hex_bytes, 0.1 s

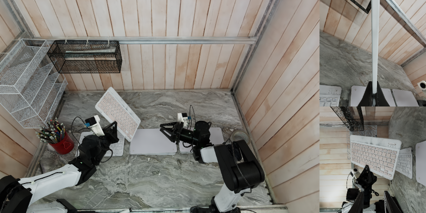R 15 723 458, -93 3 37, 2 100 -3, 29. L -205 699 464, 26 12 96, 80 -59 -14, 5. Camera 908, 0 78 63, 100 0 0

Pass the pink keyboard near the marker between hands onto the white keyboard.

8037FE7FA800800800AF77EB7857D48577BCA35FFF
